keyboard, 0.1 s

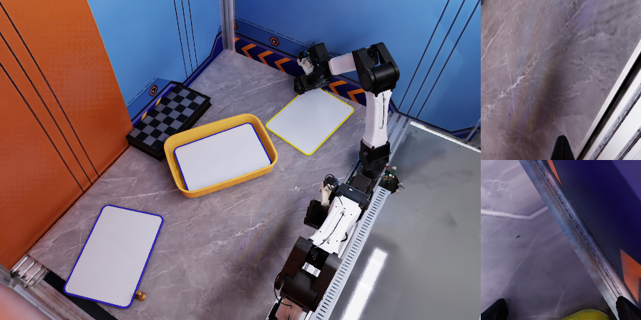R 244 1163 1149, -23 85 48, 90 0 44, 83. L 185 1057 507, -37 88 30, 89 43 -16, 0. Camera 1175, -1 83 56, 100 1 0

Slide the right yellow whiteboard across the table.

R> d1 s2 L> a2 f2 w9
